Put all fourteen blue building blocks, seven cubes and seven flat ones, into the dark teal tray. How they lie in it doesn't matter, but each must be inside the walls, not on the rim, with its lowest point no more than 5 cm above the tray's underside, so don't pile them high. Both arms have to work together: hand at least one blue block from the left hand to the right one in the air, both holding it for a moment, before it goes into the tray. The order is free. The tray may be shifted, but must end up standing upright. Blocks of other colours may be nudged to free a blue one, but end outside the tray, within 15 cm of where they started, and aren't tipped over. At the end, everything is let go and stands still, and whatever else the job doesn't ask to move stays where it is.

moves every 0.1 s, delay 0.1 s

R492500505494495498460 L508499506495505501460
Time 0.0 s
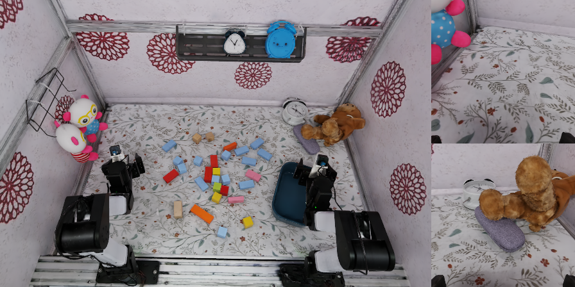C555 R592717381525520595597496476091 L409724390475535590596499527090

R484501511489490496460 L516498513490509502460
R478498515485486495475 L521494519487513503476
R475496517484483494494 L524488521486516504495
R473502514481482493500 L523491517485517504500
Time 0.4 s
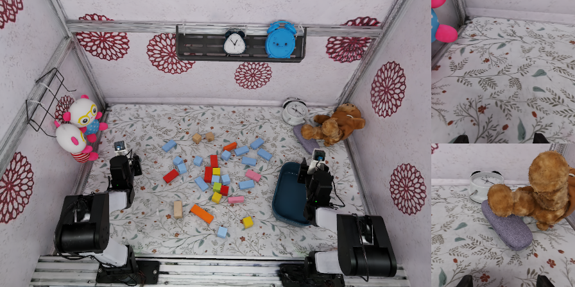C555 R589716385517529594598491485047 L414723395482544588598503519047

R473508511478481493500 L523496513483518504500
R474509509477481493500 L523499511481518504500
R475508507478481493500 L523500510481518504500
R475510506477481493500 L523503510480519504500
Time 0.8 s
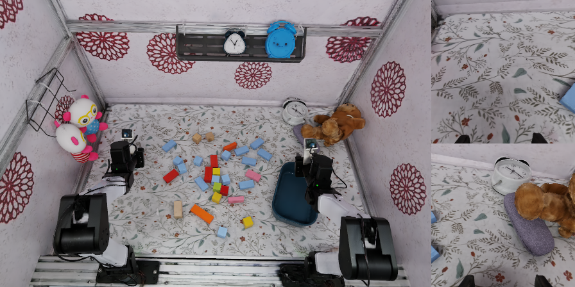C555 R583715390505544590599485501047 L418720400492554584600508504047

R475513505476481493500 L523508508479519504500
R475514504476480493500 L522509506479519504500
R476512503477480493500 L523506505479519504500
R476511501477480493500 L523504505480518504500
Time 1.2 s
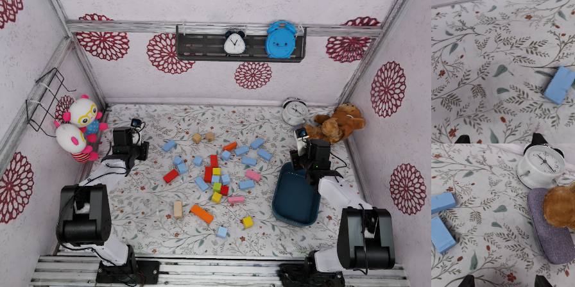C555 R577716395493563577595482524047 L425720405503570572598512484047

R476510501477480493500 L522503505480518504500
R476509500477480493500 L522504504480518503500
R476509499477480494500 L521505503479518503500
R476510497476480494500 L521505502479518503500
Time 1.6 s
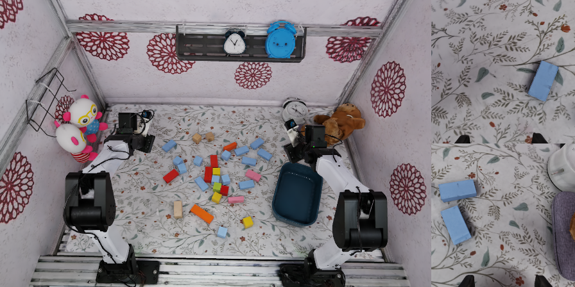C555 R571716400485577562588482544047 L431719410510581558593512467047

R477510496476481494500 L522504501479519503500
R476511496476481494500 L523504500479519503500
R476511495476481494500 L523505500478519503500
R476511494475480494500 L525506499478518503500
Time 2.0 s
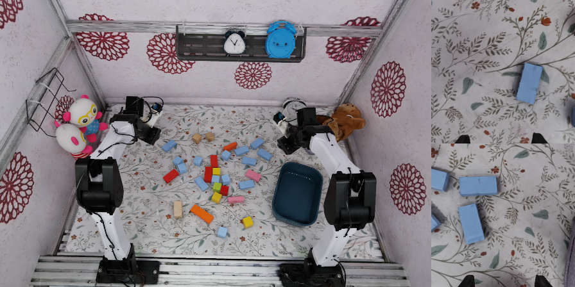C555 R566717404481587546580486559047 L436719415514588545587511452047

R477511493475481494500 L524507498478517503500
R483510487480486495500 L518508491481513502500
R486513483484490497500 L514511487485509501500
R489515482487493498500 L511513485487506500500
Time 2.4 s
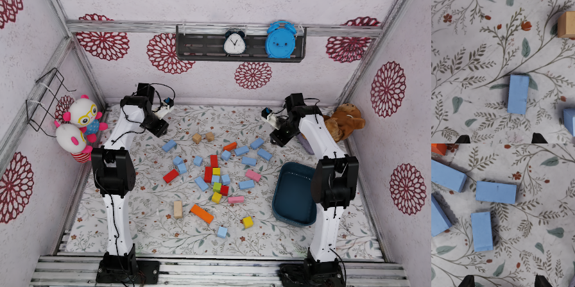C555 R560719408480594528569493572047 L442719420516594530579506439047

R489512491490494499500 L510511491491505499500
R489512496492495499500 L511509497494504499500
R489510496493496499500 L511508498495504499500
R490509495494497499500 L511507499495503499500
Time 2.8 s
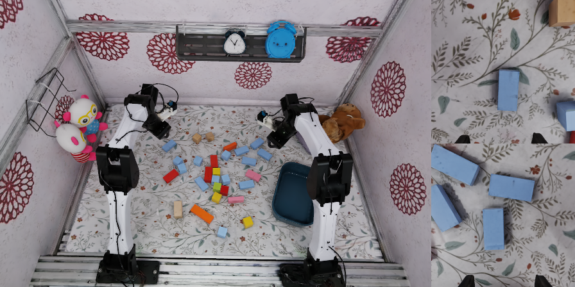C555 R557722407481596520566498575047 L444722418515596523577503436047

R490508496495497500500 L510506500496503499500
R491508497495497499500 L509507499495503499500
R493507497495497499500 L507507497496502499500
R494506496496498500500 L506505497496502499500
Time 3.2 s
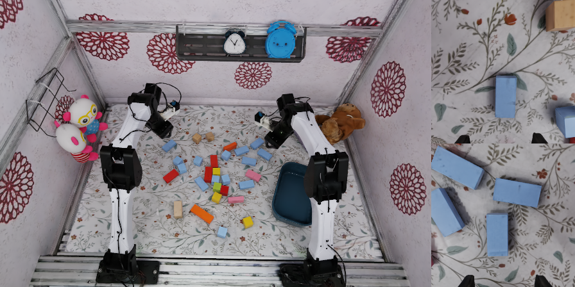C555 R555723408480596518565499576047 L446723420516596521576502435047

R496504494496498500500 L505504495496502499500
R497504494496498500500 L505503495497502499500
R497504493496498500500 L505503495497502499500
R497503494496498500500 L504503495497501499500
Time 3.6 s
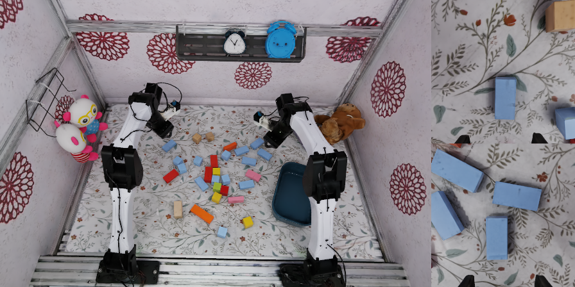C555 R555724408480596518565499576047 L446724420516597521575502434047

R497503495497499500500 L504503496497501499500
R497502496 L503502498
R498501497 L502501499
R499501498
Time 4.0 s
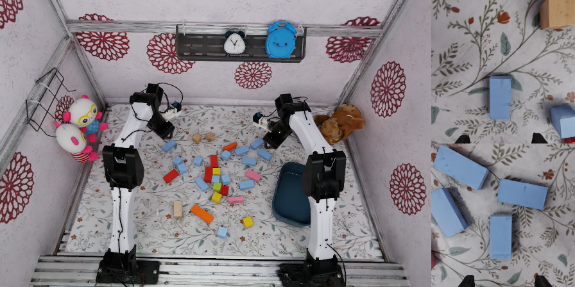C555 R554724407481597515564500577047 L447725419516597518575500434047

hold
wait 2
R498511500 L497510501
R497522501 L495521502
R496533501 L495532502
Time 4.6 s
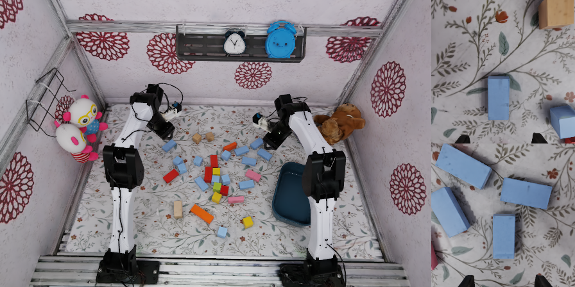C555 R554727406480597513564502577047 L448728418517597516574498433047

R496533504 L497531505503501500500
R497528506 L498521509505501499500
R498524508503501500500 L499514511507501499500
R498520508503501500500 L499510511507500499500
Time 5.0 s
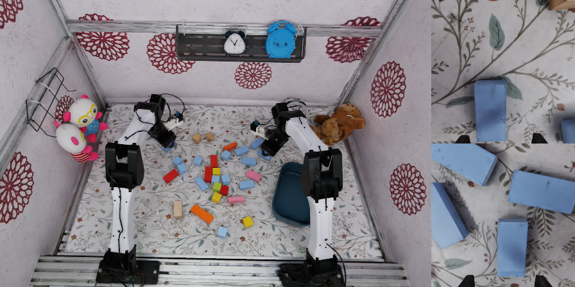C555 R553736405481597512563503578047 L448738417517598513573497432047

R498518507 L498511508505500500500
R499516505 L498507507504499500500
R499513503 L498503507504499500500
R500511503 L498505505503499500500
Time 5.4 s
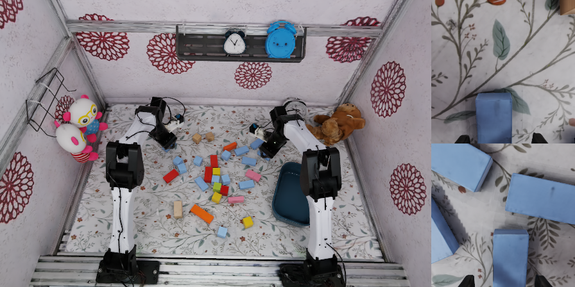C555 R553740406480597513563502578047 L448742419517597516573498432047

R500511503 L497508503
R500513502 L497510502
R500514501 L497511502
R500513500 L497510501
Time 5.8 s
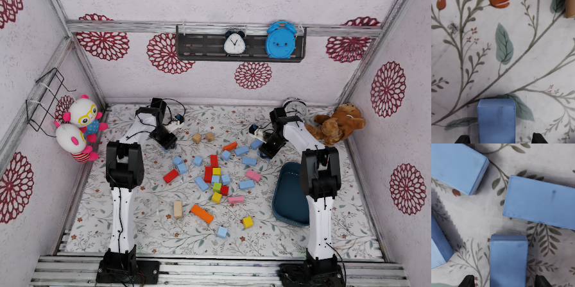C555 R553742407480597514563501578047 L448743419517597517573499432047

R500509501 L497508501
R500506502 L497507501
R500505501 L497505501
R500505501 L497505501
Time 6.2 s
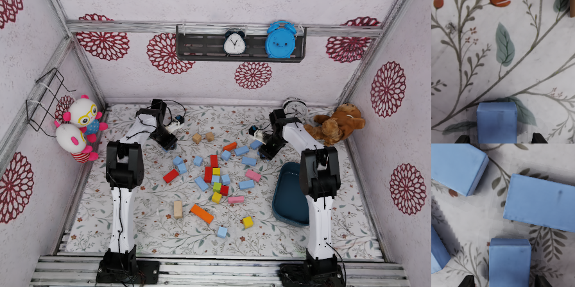C555 R553744407480597514563501578047 L448744419517597518573499432047

R501505500 L497505500
R501504500 L497505500
R501503500 L498504500
L498502500
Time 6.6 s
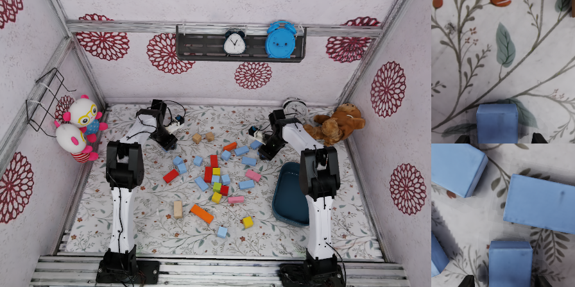C555 R552745407480597514563502577047 L448745419517597518573499432047

L498501500
L498501500
L498501500
hold
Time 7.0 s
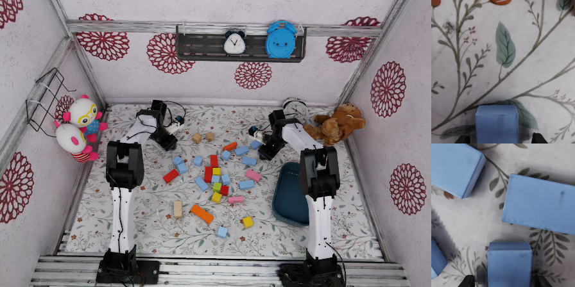C555 R553745407480597514564501577047 L448746419517597518573499432047

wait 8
R500500500500500500494 L500500500500500500494
R500500500500500500494 L500499500500500500494
R500500500500500500487 L500499500500500500487
R500500500500500500487 L500499500500500500487
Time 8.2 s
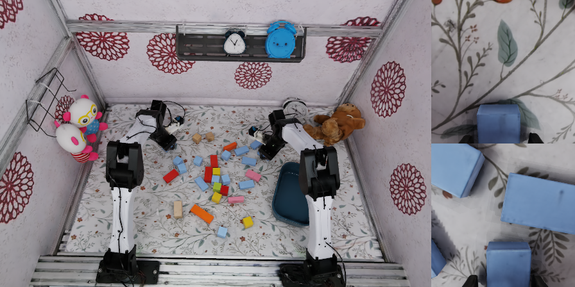C555 R553745407481597514564501577037 L448746419517597518573499432036

R500500500500500500487 L500499500500500500487
R500500500500500500490 L500499500500500500491
R500500500500500500492 L500499500500500500493
R500500500500500500494 L500499500500500500494
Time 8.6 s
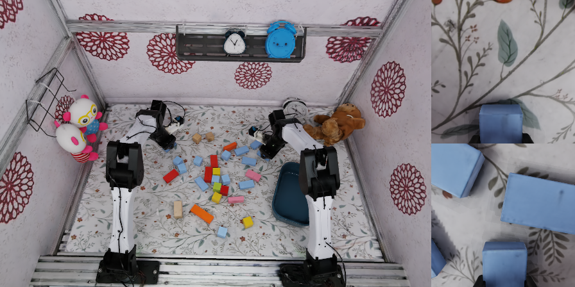C555 R553745407481597514564501577028 L448746419517597518573499432028

R500500500500500500494 L500499500500500500494
R500489500500500500504 L500481500501500499504
R500478500 L501463499502499498500
R500465500500498501500 L510450494508497493500
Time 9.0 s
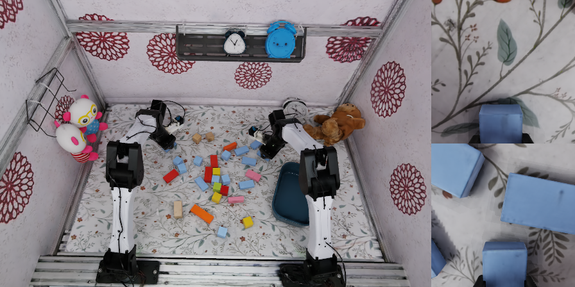C555 R553745407481597514564502577028 L447744420517597517573499432028

R500455501501497501500 L518441488514495487500
R502449496501495501500 L528438482519495482500
R504446491501494501500 L536435488524495478500
R508444482500493501500 L542442494526497476500
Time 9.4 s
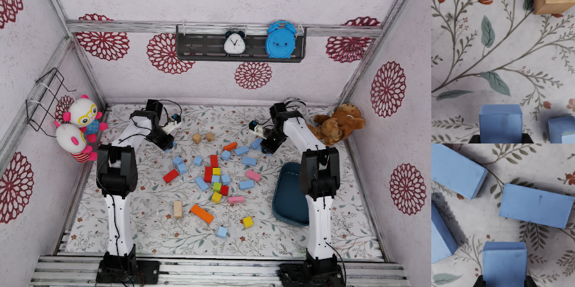C555 R552736408481597513562501578028 L449734412524594524577497436028

R510439477502492501500 L545449495525498474500
R513440471503492502500 L547454493524500473500
R517443467504492503500 L547452492524502472500
R521456460502492503500 L545448493524503471500
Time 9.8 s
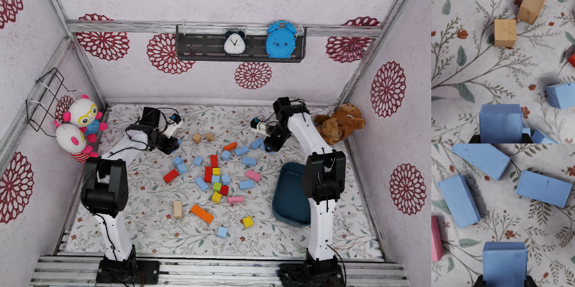C555 R554724402481597511556501583028 L459725406541582540579490439028

R522468456501492502500 L545445493525505471500
R515478469501494502500 L535452498520504478500
R514482470502493502500 L535453495519506478500
R515483468503493503500 L536452491520508476500
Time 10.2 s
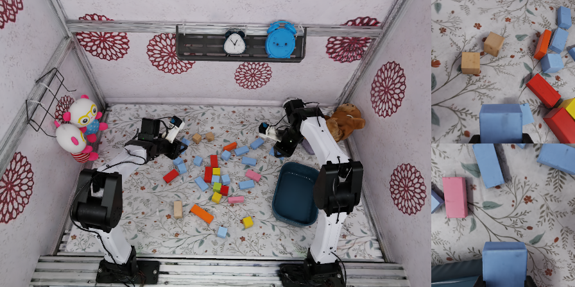C555 R560717390480598509551502586028 L469717402559563551575481437028

R513485472502494502500 L529460489516507481500
R514483473505494503500 L532455487517509480500
R515485471505493503500 L535449487519510477500
R512489474503494503500 L529456486517509481500
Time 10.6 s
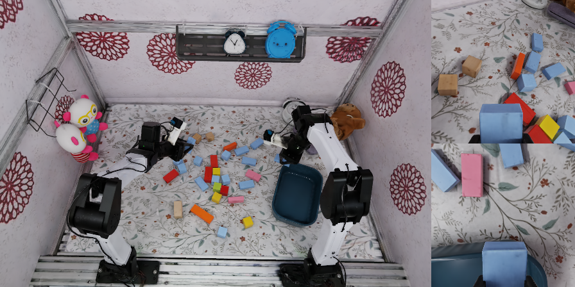C555 R563716381479598507547504588028 L475713399569550552569474433028

R514492475504494503500 L531454483517512480500
R513499472505493503500 L533449481518513479500
R511500475503495502500 L527454482516512482500
R510504479505495502500 L531452478516514481500
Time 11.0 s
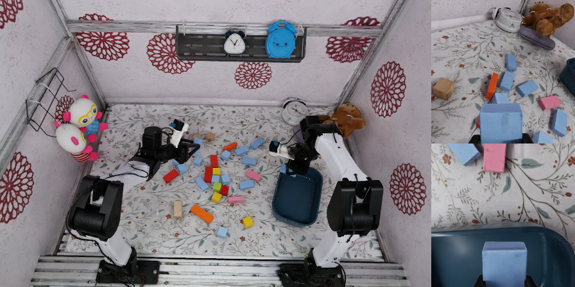C555 R568718371479598505543505590028 L482708395580534550559468426028

R509511484506494503500 L532448475517515480500
R508511485505495503500 L527456477515513484500
R506514492505496502500 L529457474515515484500
R503517498507496502500 L530457472514516483500
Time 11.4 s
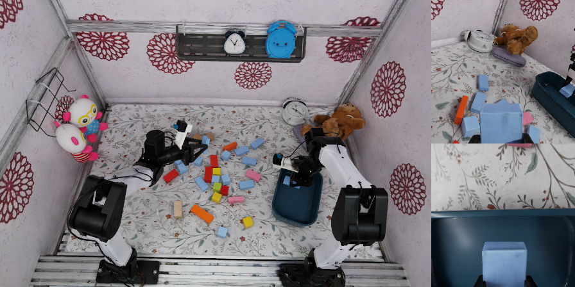C555 R571724364478598503539506592028 L490700390589517543546465418028

R502515498506497503500 L526464475513515485500
R502517501506498503500 L528467471512516486500
R502517506507499503500 L527468471511516487500
R501519505506499502500 L527467470511516488500
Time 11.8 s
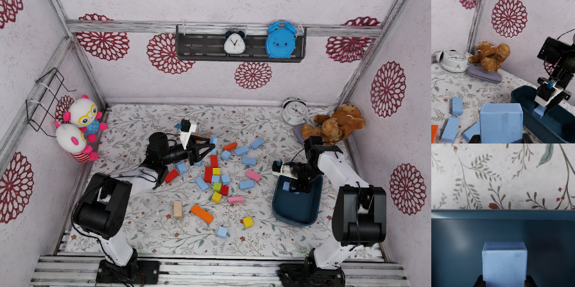C555 R571733361478597503536505593028 L497691385595502532531466411028

R500517505505499502500 L525469471510515489500
R500514506504499502500 L520470475510512491500
R500512505503500502500 L517470479510510492500
R500510503502500502500 L515471482510509493500
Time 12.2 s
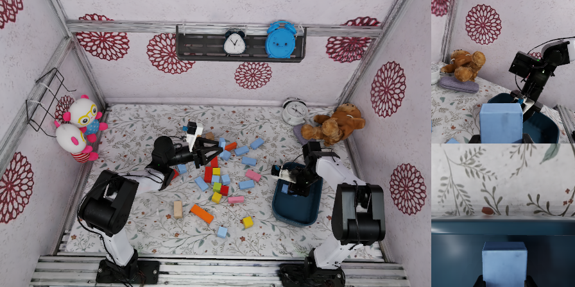C555 R571739362478597506536502593028 L504687379598493521517466407028

R500508502502500502500 L513474484509508494500
R500507501 L511479485508506494500
R500506500 L509481486508506495500
R500506500 L509482486508505495500
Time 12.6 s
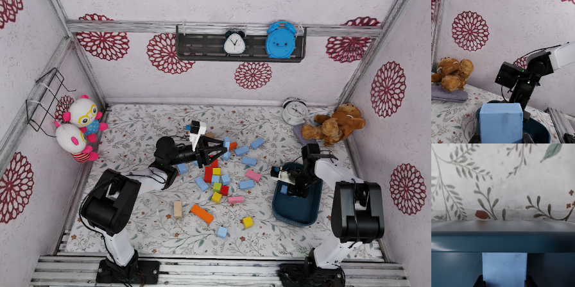C555 R572742363478597507536501593028 L508683376598489515510469406028

R500505500 L509482487508505496500
R500505500 L509481487507505496500
R500503499 L507483489507504496500
L504486490506503496500
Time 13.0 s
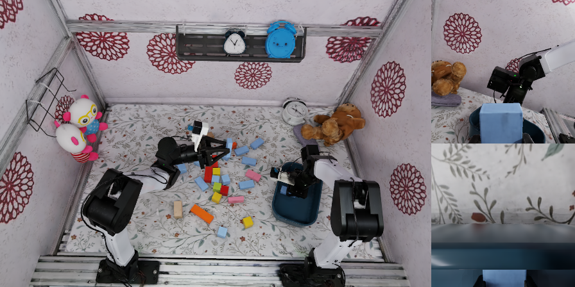C555 R572744363478597508536501593028 L510681374599487511507470405028

L503488491506503497500
L503489492506502497500
R500500498 L503489492506502497500
L503489492506502497500
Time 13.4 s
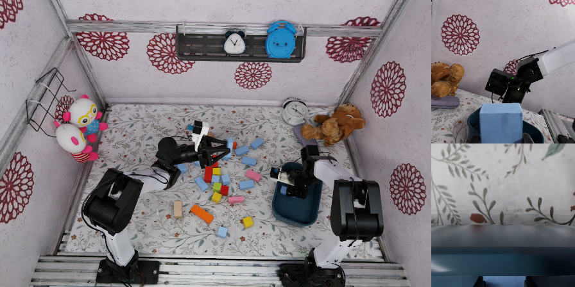C555 R571744363478597508536501593028 L510680374598486510506471405028

L502490493505502498500
L501493495503501499500
L500495497
L500496498
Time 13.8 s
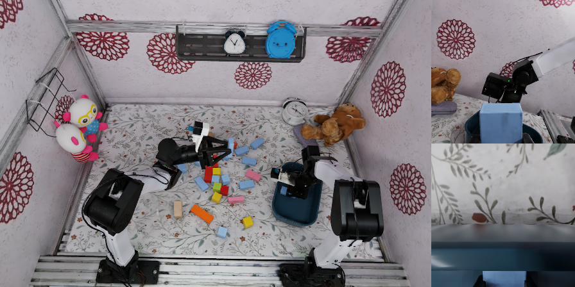C555 R572744363476597508536501593028 L511679372598484508504474404028

L500496499
L499497499
L499496499
L499497499
L499497499
L499497499
L499498499
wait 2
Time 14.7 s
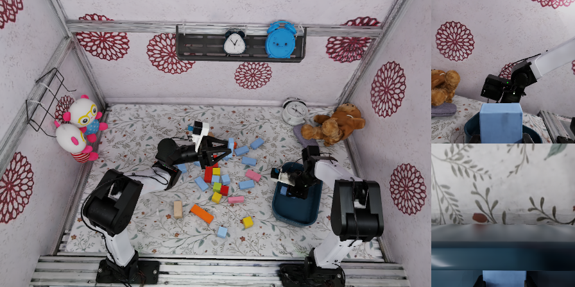C555 R571744363476597508536501593028 L510678372598483508503475403028

L500502501
L500502501
L500502501
L500502501
L500502501
L500502501
R500499500500500500514
R500499500500500500511
R500499500500500500507
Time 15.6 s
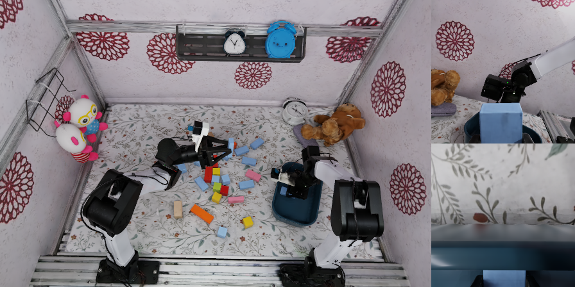C555 R571744362476597508536502593039 L510678372598483508503475403028

hold
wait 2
R500486501501504502500
R499473501502508504500
R498465502504514507500
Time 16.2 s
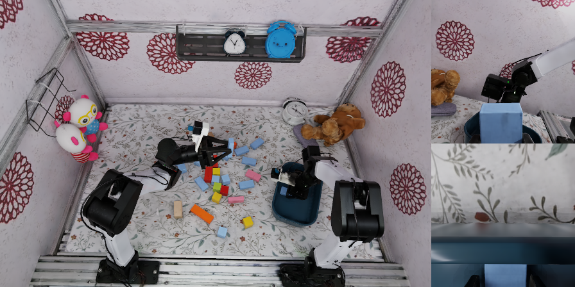C555 R572742362475597509538501593039 L510678372598483508503475403028

R496463504505520510500
R493466505505523512500
R491471504503524514500
R489475503502524516500
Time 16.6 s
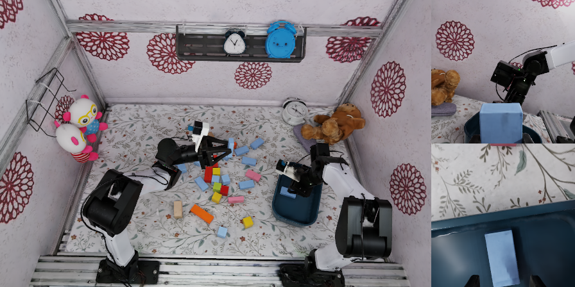C555 R571731363470593520552498585039 L510678372598483508503475403028

R489478502501524518500
R488478503500524519540
R486477505501524520540
R485477507501523521524
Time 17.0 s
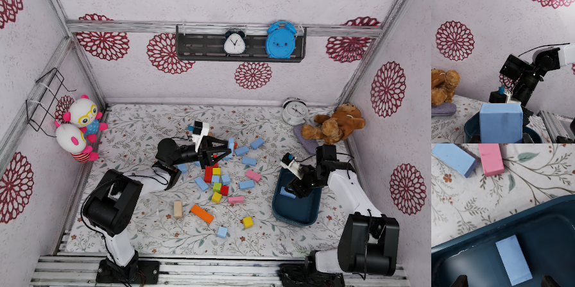C555 R568724362462588529570507571067 L510678372598483508503475403028

R484477508501522522500
R484477510500521523500
R484477511500520523500
R483477511499519524500
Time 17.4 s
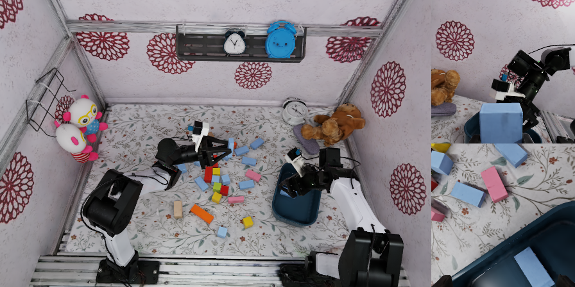C555 R564717362453579539581521555080 L510678372598483508503475403028

R482477510499518525500
R481476511498516526500
R480476511498515526500
R479475512497514527500
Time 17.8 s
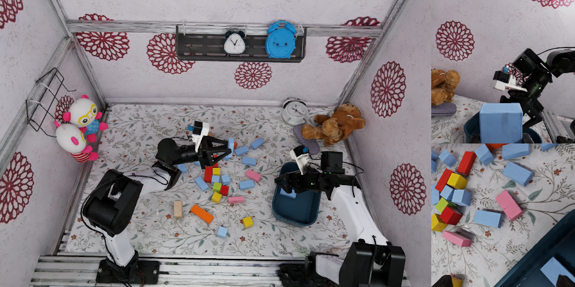C555 R559712362444569546582542539080 L510678372598483508503475403028

R478475511497512527500
R476474511496510527500
R475473511496509527500
R475472510495507528500
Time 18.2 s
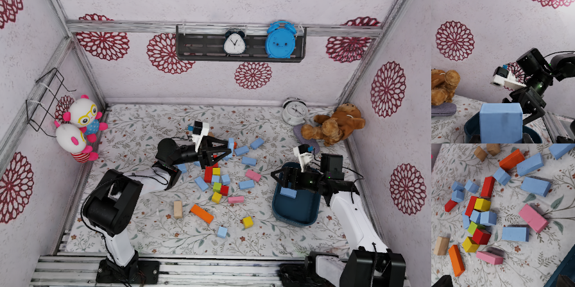C555 R554707363434556550573563525080 L510678372598483508503475403028

R475471510495506528500
R476470510494504528500
R475469509494503527500
R475468509493501527500
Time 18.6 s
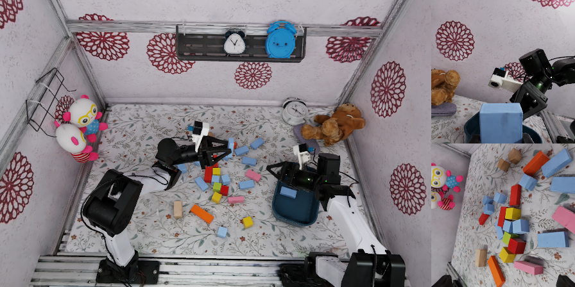C555 R547702364425542551555583512080 L510678372598483508503475403028

R474467508492500526500
R474467508491498526500
R473469508490497525500
R473470508488495524500
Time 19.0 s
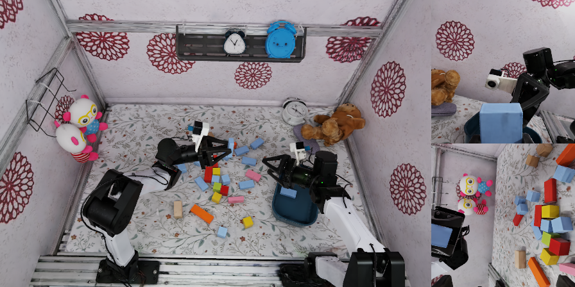C555 R540695365417528548532595502080 L510678372598483508503475403028

R472469507488494524500
R471466506487493523500
R470464506487492522500
R468461505487490520500
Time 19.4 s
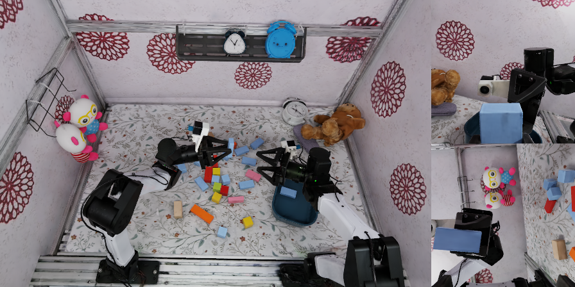C555 R533690366409515539511598486080 L510678372598483508503475403028

R467456506487489519500
R476461507494493514500
R486470505500496510500
R494480505503499506500
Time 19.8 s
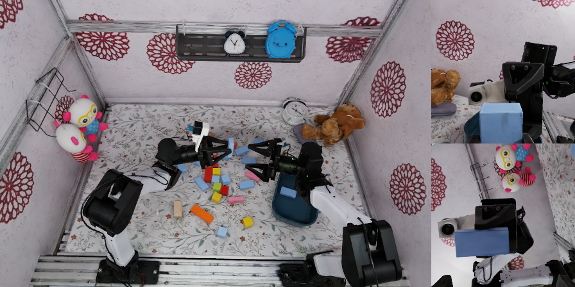C555 R524682367404505529496595469080 L510678372598483508503475403028

R495485505504500504500
R496489506505500502500
R496490506505500502500
R496490505505500501500
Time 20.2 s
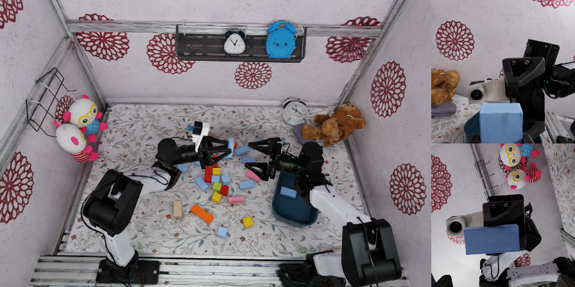C555 R524680367404503528494595468080 L510678372598483508503475403028

R497491503505501501500
R499493502504501501500
R500497502
R501499502
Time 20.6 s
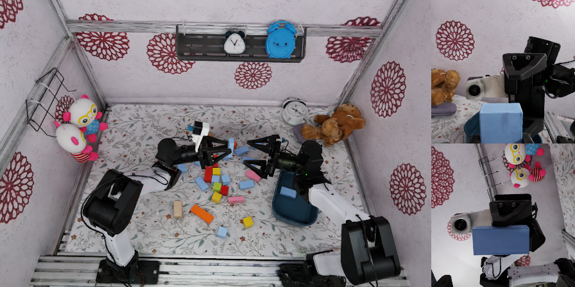C555 R523678367404501528493596472080 L510678372598483508503475403028

R501501502
R501502501
R500502501
hold
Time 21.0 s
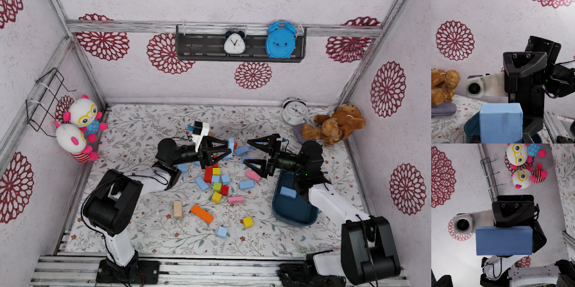C555 R523678368404501528493596473080 L510678372598483508503475403028

hold
hold
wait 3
R491501503
R483501505
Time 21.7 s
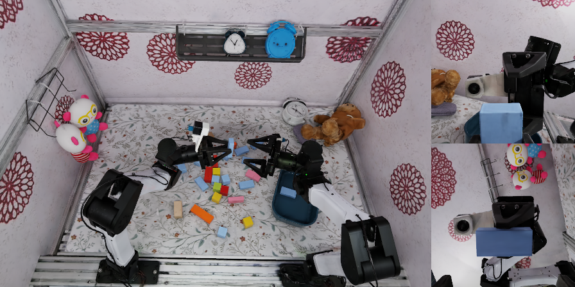C555 R523678368404501529493596473080 L510678372598483508503475403028

R483500506
R485497507
R488495507
R487494506
